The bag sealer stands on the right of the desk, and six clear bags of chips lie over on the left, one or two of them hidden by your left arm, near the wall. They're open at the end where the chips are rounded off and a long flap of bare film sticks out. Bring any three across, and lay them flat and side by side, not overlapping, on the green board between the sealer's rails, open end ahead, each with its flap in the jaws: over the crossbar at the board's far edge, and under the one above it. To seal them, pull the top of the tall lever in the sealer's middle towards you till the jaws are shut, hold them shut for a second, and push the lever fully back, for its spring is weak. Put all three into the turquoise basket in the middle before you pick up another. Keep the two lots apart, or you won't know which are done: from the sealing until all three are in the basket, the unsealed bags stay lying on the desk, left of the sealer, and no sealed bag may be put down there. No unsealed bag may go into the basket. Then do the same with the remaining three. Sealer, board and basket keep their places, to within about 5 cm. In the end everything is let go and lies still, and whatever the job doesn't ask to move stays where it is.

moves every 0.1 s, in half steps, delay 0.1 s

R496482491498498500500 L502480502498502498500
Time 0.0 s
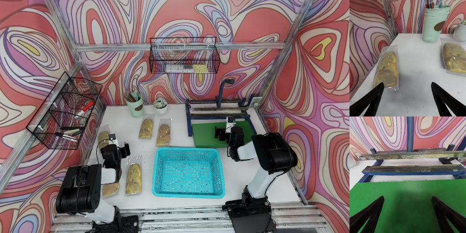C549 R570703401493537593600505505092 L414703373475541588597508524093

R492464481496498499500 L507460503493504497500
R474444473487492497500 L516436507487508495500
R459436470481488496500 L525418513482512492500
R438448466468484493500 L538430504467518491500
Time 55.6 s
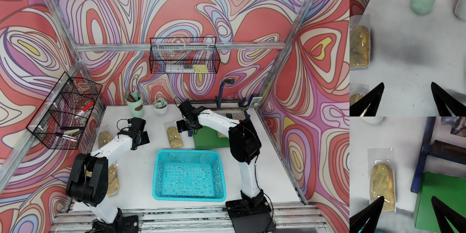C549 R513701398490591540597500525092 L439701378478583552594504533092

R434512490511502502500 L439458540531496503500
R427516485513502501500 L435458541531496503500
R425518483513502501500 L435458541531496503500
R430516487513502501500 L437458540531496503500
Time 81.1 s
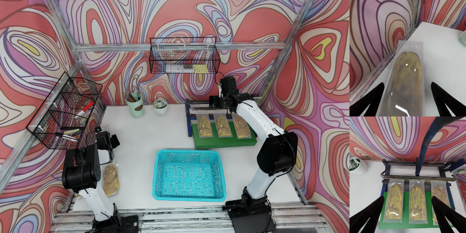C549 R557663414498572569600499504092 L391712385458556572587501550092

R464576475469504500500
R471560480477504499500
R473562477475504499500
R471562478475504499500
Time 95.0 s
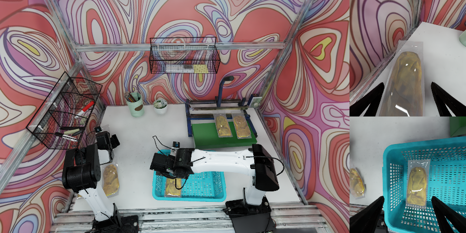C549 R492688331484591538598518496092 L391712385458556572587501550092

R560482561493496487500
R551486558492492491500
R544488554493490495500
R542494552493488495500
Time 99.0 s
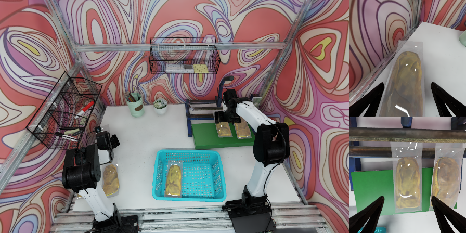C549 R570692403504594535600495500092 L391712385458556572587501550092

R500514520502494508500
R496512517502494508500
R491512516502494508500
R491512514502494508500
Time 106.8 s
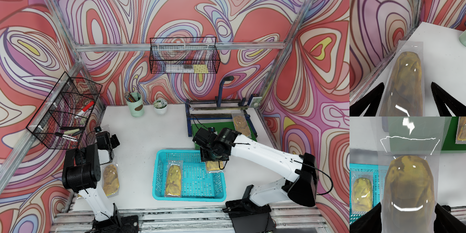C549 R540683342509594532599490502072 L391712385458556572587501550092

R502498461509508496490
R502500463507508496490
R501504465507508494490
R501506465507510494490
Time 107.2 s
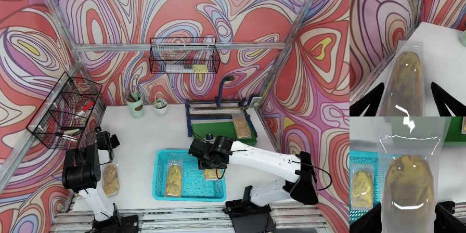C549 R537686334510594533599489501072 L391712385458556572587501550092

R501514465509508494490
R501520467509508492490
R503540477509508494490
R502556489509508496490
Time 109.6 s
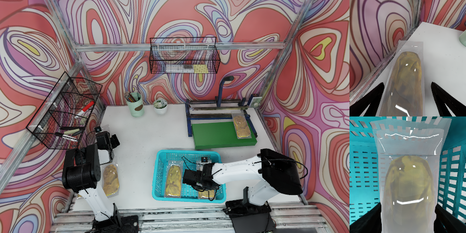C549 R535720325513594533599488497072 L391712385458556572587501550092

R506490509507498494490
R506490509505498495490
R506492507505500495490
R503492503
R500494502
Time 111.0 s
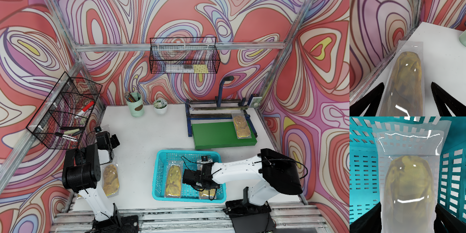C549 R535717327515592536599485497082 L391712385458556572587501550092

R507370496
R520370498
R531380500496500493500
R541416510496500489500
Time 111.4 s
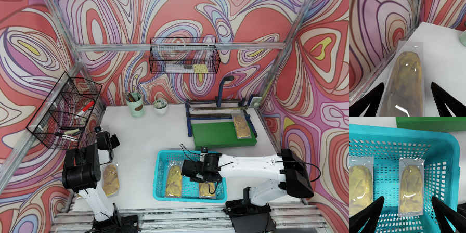C549 R531697328509592537600491496092 L391712385458556572587501550092

R543442519496498489500
R542466532496498491500
R533476538495496495500
R523480542496496499500
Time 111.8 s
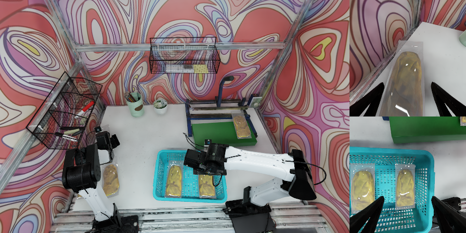C549 R537687333514592535599487494092 L391712385458556572587501550092

R518482543497494503500
R514486544497492505500
R509488543497492507500
R504490546498492509500
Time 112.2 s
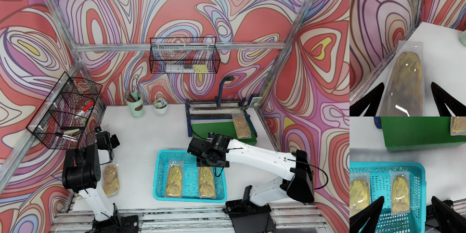C549 R541686339517592535599484493092 L391712385458556572587501550092

R500492547496492511500
R500496547496492511500
R500500549496490511500
R498504549496490511500
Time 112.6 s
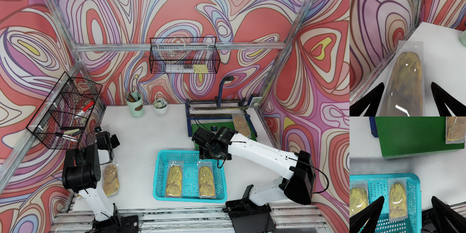C549 R544684347517592534599485492092 L391712385458556572587501550092

R499504551494490511500
R499504553497490513500
R502504555497490513500
R504502556499488515500
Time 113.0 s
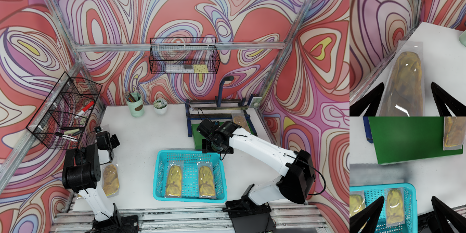C549 R548685354517593532599485492092 L391712385458556572587501550092

R504502558499488513500
R507500560499488515500
R507498560501488514500
R511498561501488514500
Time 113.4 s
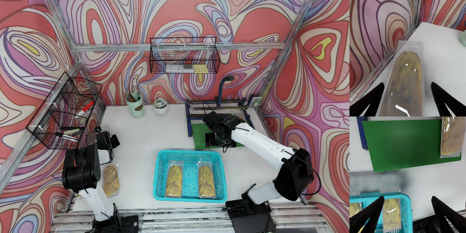C549 R553685362515594531599486492092 L391712385458556572587501550092

R513496563503488514500
R516496564503488514500
R518498564503486514500
R520498565503486514500
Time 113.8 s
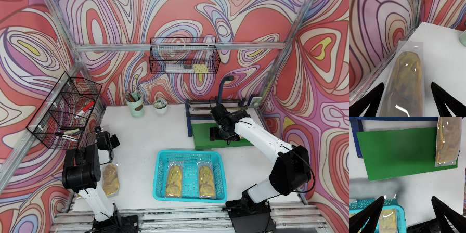C549 R560685370514595530599488492092 L391712385458556572587501550092

R523500567505486513500
R527500570505486513500
R529502569507486513500
R534504570507486513500
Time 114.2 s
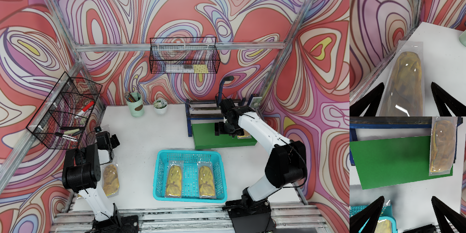C549 R567686379512595528599489493092 L391712385458556572587501550092

R536506572509484514500
R540508573509484514500
R543508575511484514500
R547510574511484514500
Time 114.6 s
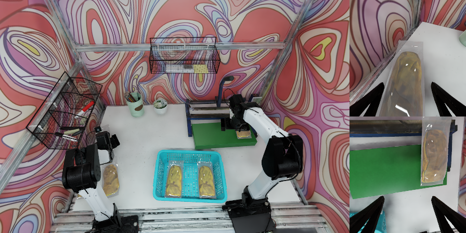C549 R577688387510596528599491494092 L391712385458556572587501550092

R549512573513482512500
R529506557513484512500
R528504555513484512500
R526502554513484512500
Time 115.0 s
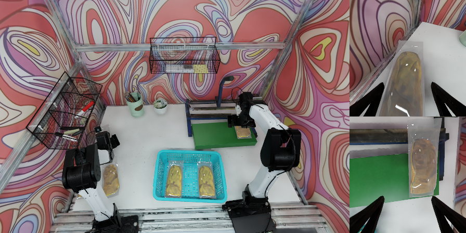C549 R587691394509596528600492496092 L391712385458556572587501550092

R531502557515486511500
R533506550515488511500
R523504542512488510500
R515500542512488510500
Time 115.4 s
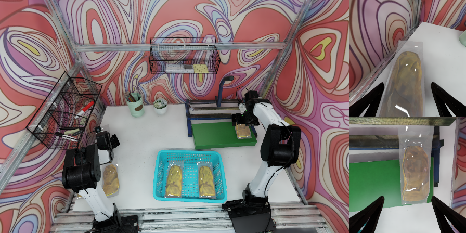C549 R594693398507595529600494498092 L391712385458556572587501550092

R511498541514488509500
R508498535512490510500
R507498531512490510500
R507498533512490510500
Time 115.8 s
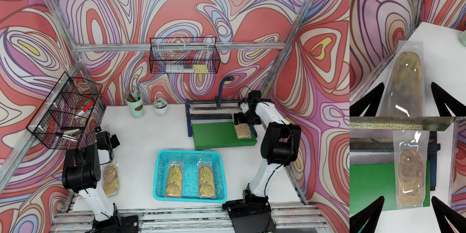C549 R597694401506595530600494500092 L391712385458556572587501550092

R507498531512492510500
R505498532512492510500
R500496529512492510500
R495496526512492510500
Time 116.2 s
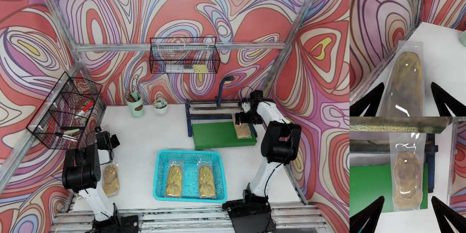C549 R599694402505595531600495500092 L391712385458556572587501550092

R493494524512492508500
R493494524512492508500
R492496522510494508500
R492496522510494508500
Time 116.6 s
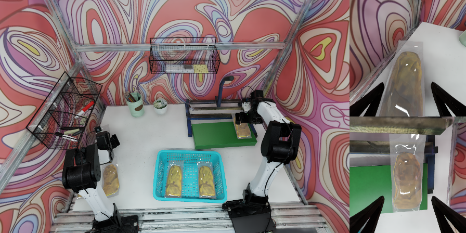C549 R599694403504595531600495501092 L391712385458556572587501550092

R494496520510494508500
R497496515508496507500
R498496509505498503500
R497500503
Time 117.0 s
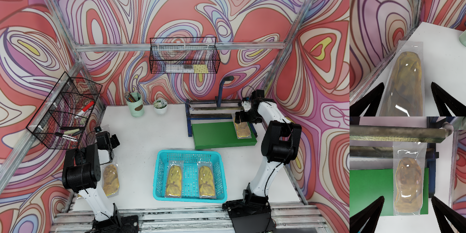C549 R599694405501594535600498503092 L391712385458556572587501550092

R498500500
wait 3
R502514498
R506528499498504500500
R506548501
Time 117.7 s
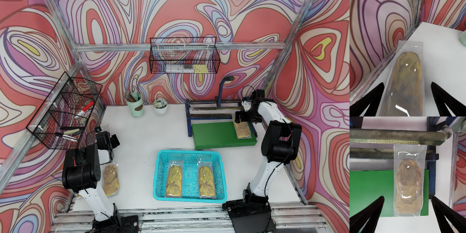C549 R599694406500593537600499503092 L391712385458556572587501550092

R507564496496506501500
R507566494496506501500
R507556496498506500500
R508542500
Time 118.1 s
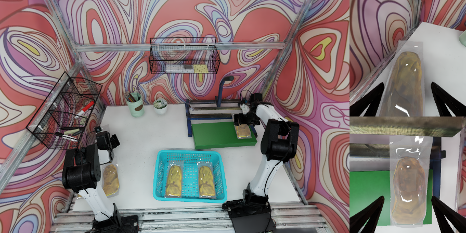C549 R599701406500594535600499503092 L391712385458556572587501550092

R508536500
R507534496500506500500
R507534492498506500500
R506534490496506501500
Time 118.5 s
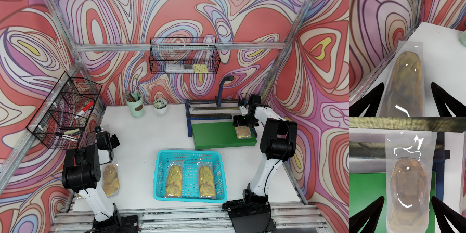C549 R599705407500593537600498503092 L391712385458556572587501550092

R507532492496506501500
R506532490496506501500
R506528489496506501500
R505522487496506501500
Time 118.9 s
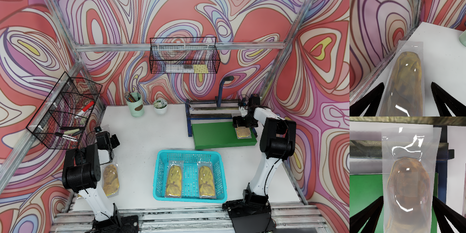C549 R599708408500593537600498503092 L391712385458556572587501550092

R505518487496506501500
R505516487496506501500
R505516485496506501500
R505516485494506501500
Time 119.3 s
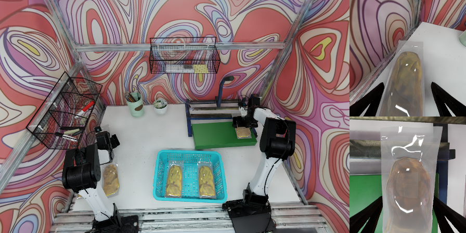C549 R599708408500593538600498503092 L391712385458556572587501550092

R503512487496506501500
R505506493
R503504495
R502502498
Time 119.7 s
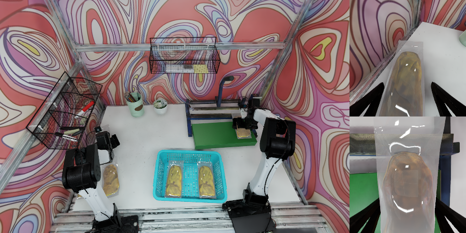C549 R600710407500593536600499501092 L391712385458556572587501550092

R501502496
hold
R499502496498500498460
R499502496498500500460
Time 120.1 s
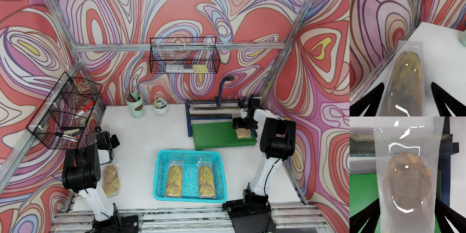C549 R600710407501593537600499501085 L391712385458556572587501550092

R499502496498498500460
R497502497498498500460
R499502496498498500460
R499502496498498500460
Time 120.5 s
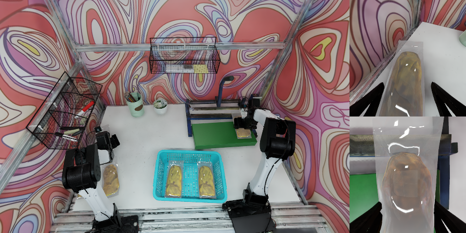C549 R600710407501593537600499500077 L391712385458556572587501550092

R499502496
R499502496
R499502496
R499502496
R499502496
R499502496
hold
R501486484
R500472471
R491454447
R481436430500502498490
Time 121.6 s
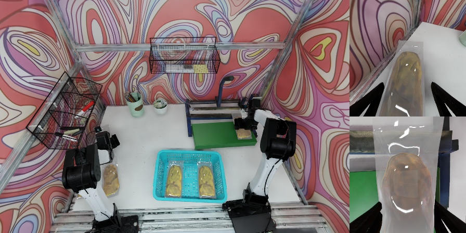C549 R600710404501594535600499501077 L391712385458556572587501550092

R460424437
R448414460510502498490
R454428485512502497490
R444438487510504500490
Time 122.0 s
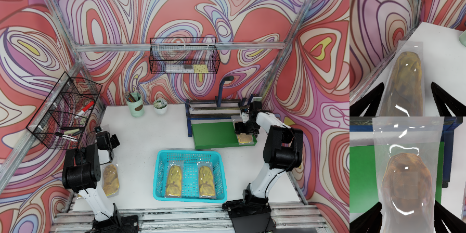C549 R595703392500595530600499502077 L391712385458556572587501550092

R441446482508508500490
R452450488510508500490
R448442487512508499490
R446438485514510499490
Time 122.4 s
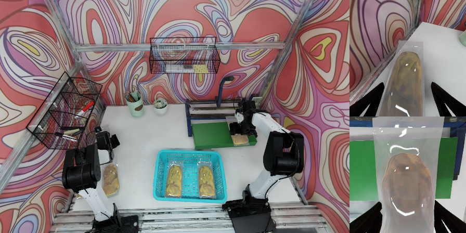C549 R585699387499596528600500503077 L391712385458556572587501550092

R438438477512510499490
R431438472512510499490
R436440471512510499490
R442446469512512499490
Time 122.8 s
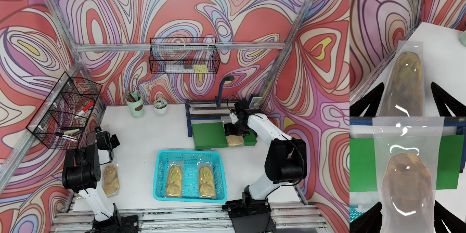C549 R575693381500596528600499503077 L391712385458556572587501550092

R446448469512512499490
R448450468513512501490
R451452470513512501490
R452454469513512501490
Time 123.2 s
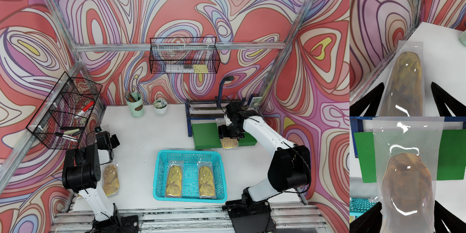C549 R566689374501596528600499503077 L391712385458556572587501550092

R454458469513512501490
R455460471513512501490
R457462470515512503490
R459464472515512503490
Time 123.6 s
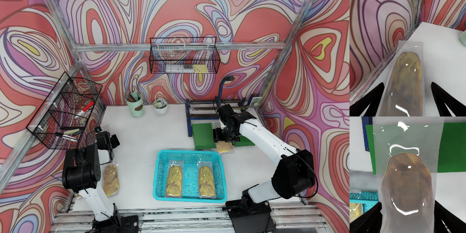C549 R558686367501596527600498503077 L391712385458556572587501550092

R460464474515512503490
R460466476515512503490
R460468476513512505490
R460468478515512505490
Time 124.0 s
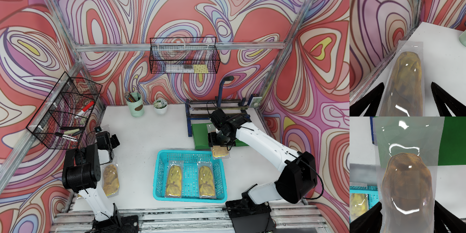C549 R551685360502596527600497502077 L391712385458556572587501550092

R458468478516512507490
R458468478516512507490
R459470480516512507490
R459470480516512507490
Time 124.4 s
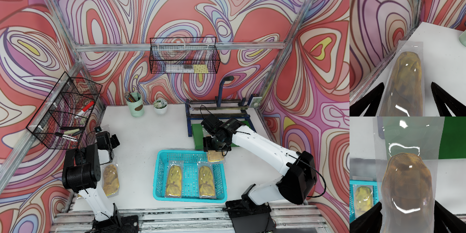C549 R544685354503596526600496502077 L391712385458556572587501550092

R457472481516512507490
R455472483516512509490
R453474483516512509490
R452478484516512509490
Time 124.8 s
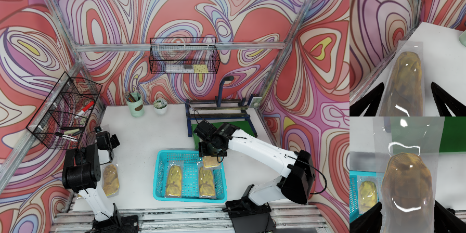C549 R537685347503596527600496502077 L391712385458556572587501550092

R450480484516512507490
R450482484516512507490
R447482483516512509490
R447482483517512511490
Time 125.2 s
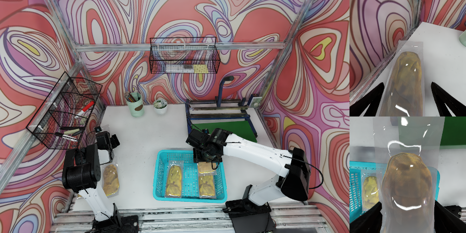C549 R532686341504596528600495502077 L391712385458556572587501550092

R447482481517512511490
R445484481517512511490
R444486477517510511490
R444488475515510511490
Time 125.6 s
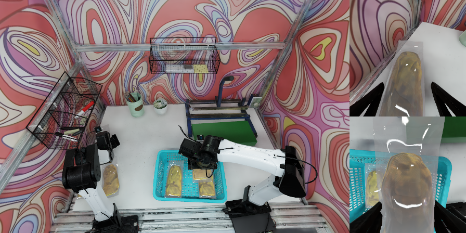C549 R526688335505596529600494501077 L391712385458556572587501550092

R444492475515510513490
R442496476515510513490
R449518482515510513490
R451540492516510515490
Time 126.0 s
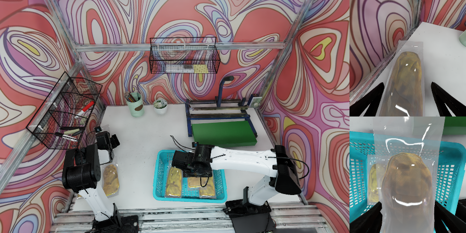C549 R520692328506595530600493501077 L391712385458556572587501550092

R464532504516510515490
R472544510513508514490
R470550515513506514490
R470558515513506514490
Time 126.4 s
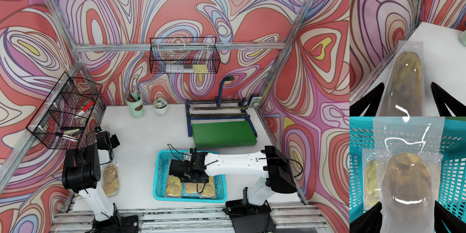C549 R518700326506595530600494499077 L391712385458556572587501550092

R470542515513504514490
R466532515514504515490
R465522516514504517490
R468524515513504514490
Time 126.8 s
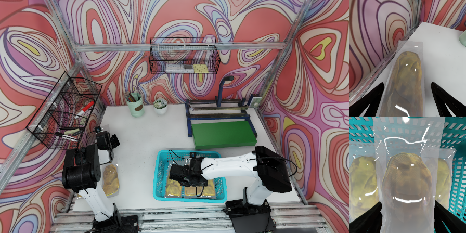C549 R518710326506595531600494498077 L391712385458556572587501550092

R474522514513504512490
R474516514513502512490
R476510513513502512490
R478508513512502510490
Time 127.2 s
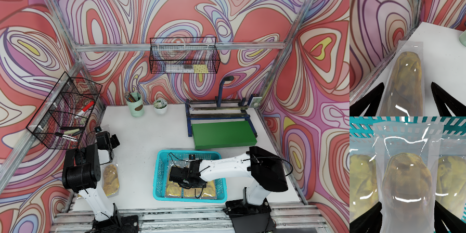C549 R517715326505595531600496498077 L391712385458556572587501550092

R480508512510502508490
R482510512510502508490
R484508510510502508490
R486504509510502506490
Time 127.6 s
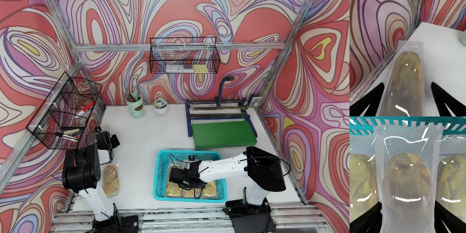C549 R517718326503595532600497498076 L391712385458556572587501550092

R486498509510502506490
R484494510510502506490
R484492510510502506490
R486492509510502506490
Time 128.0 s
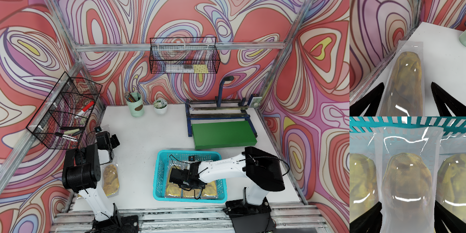C549 R517719326504595532600497498076 L391712385458556572587501550092

R484492510510502506490
R486492509510502506490
R487492507507502505490
R489494506505502505490
R493494504
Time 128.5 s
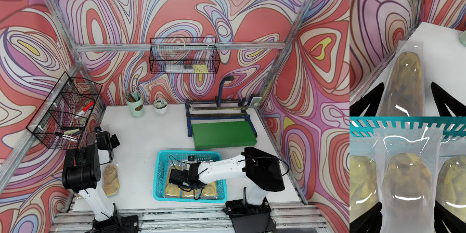C549 R516718327502594535600498498076 L391712385458556572587501550092

R493496504
R496496501
R496496501
R496498501
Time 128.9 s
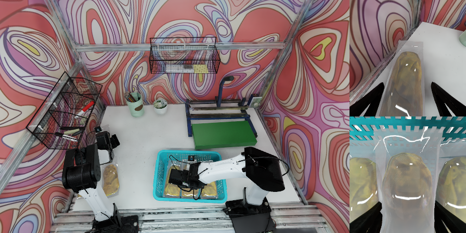C549 R515718327502593536600499497076 L391712385458556572587501550092

R496496499
R498496498
R498498500
R498498500
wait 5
R498470500498500500516
R500442500498500500516
R502416500498500500515
R509402496
